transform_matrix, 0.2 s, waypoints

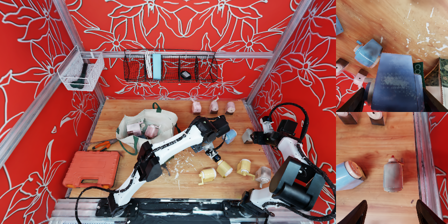R 337 -446 130, 63 1 -78, 1 -100 -1, 69. L 274 -98 172, 39 -3 -92, -53 81 -25, 77. Camera -135 67 880, 65 0 -76, 0 -100 0
right matrix: 0.776 0.006 0.631 0.337 -0.004 -1.000 0.014 -0.446 0.631 -0.014 -0.776 0.130; gripper: 0.069
left matrix: -0.757 -0.526 0.389 0.274 -0.580 0.814 -0.028 -0.098 -0.302 -0.247 -0.921 0.172; gripper: 0.077

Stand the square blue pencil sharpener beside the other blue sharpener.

right matrix: 0.777 0.005 0.630 0.336 -0.004 -1.000 0.013 -0.446 0.630 -0.012 -0.777 0.130; gripper: 0.070
left matrix: -0.791 -0.452 0.411 0.291 -0.492 0.871 0.012 -0.108 -0.364 -0.193 -0.911 0.142; gripper: 0.037
